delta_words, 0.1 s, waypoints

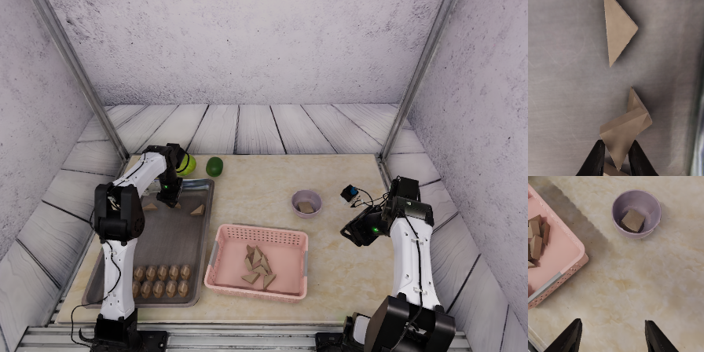R 238 697 429, -36 82 44, 78 1 63, 54. L -349 832 624, -14 99 1, 7 0 100, 18. Camera 887, -1 74 67, 100 2 0

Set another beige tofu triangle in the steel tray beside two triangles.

R up 1 tipaway 0 open 1 L left 6 down 4 near 12 tipnear 3 ccw 1 tipleft 1 close 1
